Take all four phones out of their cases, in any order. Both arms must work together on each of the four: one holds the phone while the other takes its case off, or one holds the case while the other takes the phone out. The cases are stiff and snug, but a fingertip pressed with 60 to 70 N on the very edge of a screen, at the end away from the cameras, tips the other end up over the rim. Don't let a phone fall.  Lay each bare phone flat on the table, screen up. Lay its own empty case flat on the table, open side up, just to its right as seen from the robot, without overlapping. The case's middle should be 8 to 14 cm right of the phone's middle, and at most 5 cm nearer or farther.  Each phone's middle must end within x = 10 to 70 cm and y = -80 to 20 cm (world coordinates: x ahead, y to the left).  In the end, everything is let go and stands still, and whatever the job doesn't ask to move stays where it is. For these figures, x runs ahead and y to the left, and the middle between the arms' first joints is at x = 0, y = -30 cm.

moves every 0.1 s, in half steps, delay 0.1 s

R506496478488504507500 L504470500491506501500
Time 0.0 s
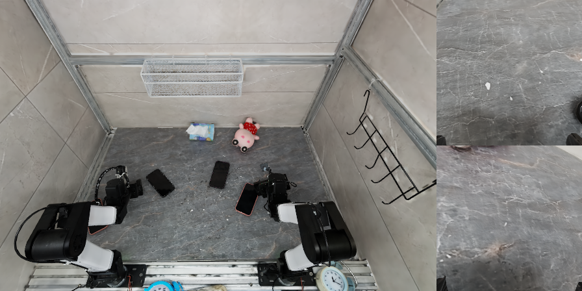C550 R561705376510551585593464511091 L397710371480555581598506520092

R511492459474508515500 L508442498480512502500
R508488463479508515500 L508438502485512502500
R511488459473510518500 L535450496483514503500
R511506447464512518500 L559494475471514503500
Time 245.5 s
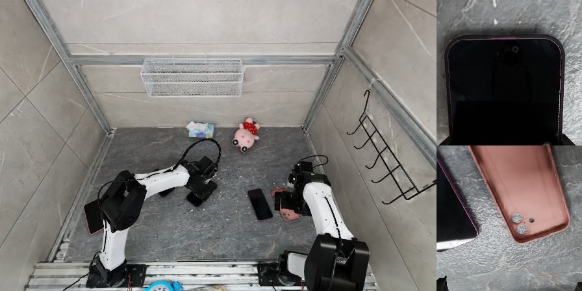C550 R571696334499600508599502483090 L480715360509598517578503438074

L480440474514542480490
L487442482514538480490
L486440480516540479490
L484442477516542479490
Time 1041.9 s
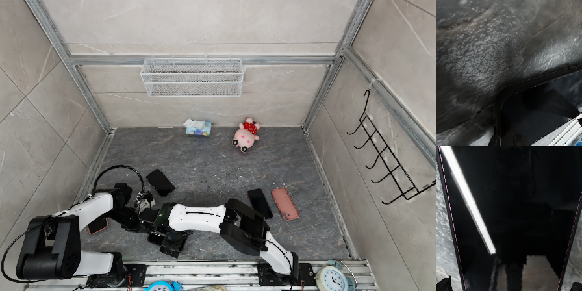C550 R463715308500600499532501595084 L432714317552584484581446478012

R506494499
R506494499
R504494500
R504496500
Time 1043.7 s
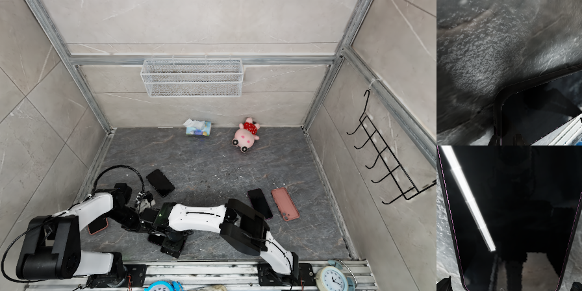C550 R464714308501600499532501595084 L432714317552584484581446478012

R500498500501500502487
R500502500500500500492
R502504499
R502506499
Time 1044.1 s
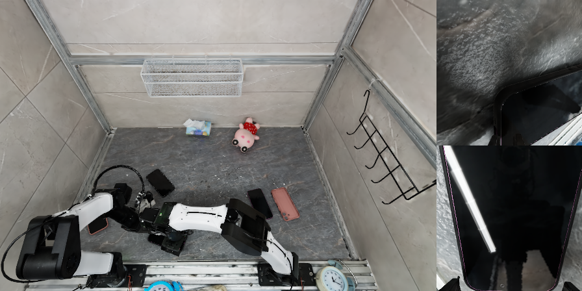C550 R464713308500600499532501595072 L432714317552584484581446478012

R502506499
R503506501
R503506501
R502504499
R500504500
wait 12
L498500497497504499500
L494500494497508499500
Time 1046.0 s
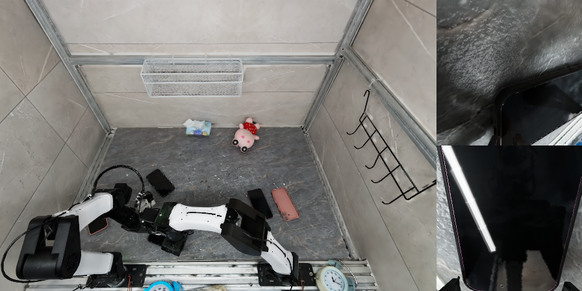C550 R464714308501600499532501595072 L432714317552584484581446478012

L495506496497508499500
L495508499
L496508500
L495506503
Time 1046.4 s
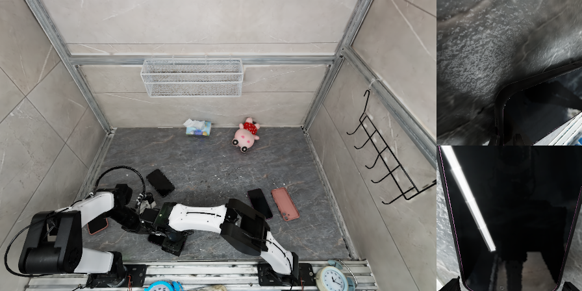C550 R464714308501600499532501595072 L432715316552583480580445477012

L496504505
L497502502
hold
hold
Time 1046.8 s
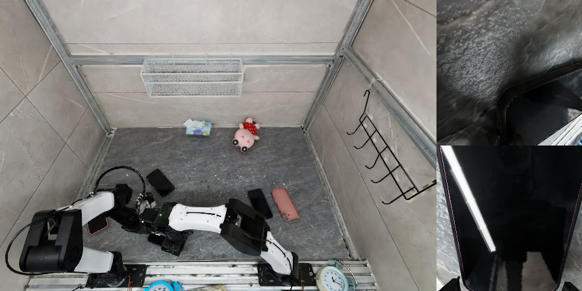C550 R464714308501600499532501595072 L432716317552583481580445476012

hold
L497500506502500503500
L495498512
L495500512
L497502511
L498500513
L498498513
L497498511
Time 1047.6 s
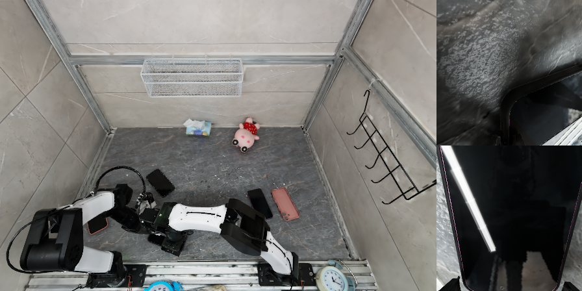C550 R464714308501600499532501595072 L432716317551583480580445476012

L497498511
L499498510
L499496510
L500496507
L500498504
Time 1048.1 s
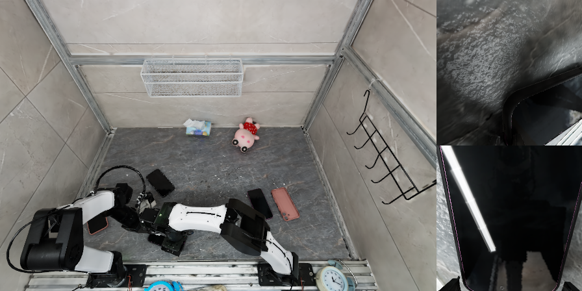C550 R464714308501600499532501595072 L431716318551584481580446475012

hold
hold
hold
L501500497
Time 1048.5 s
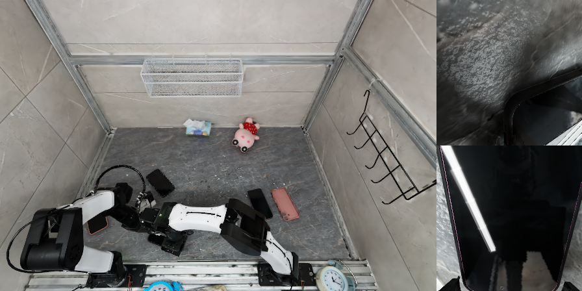C550 R464714308501600499532501595072 L431716318551584482581446476012

L502502496498500501500
L501504495
L501506495496500500500
L503508489493502500500
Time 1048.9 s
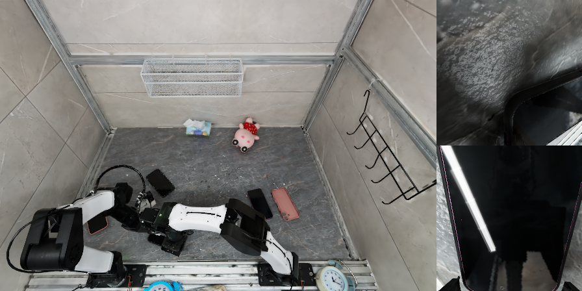C550 R464714308501600499532501595072 L431716318551584481581446476012

L504510486493502500500
L504510479490504499500
L506512471488504500500
L505516474490504499500
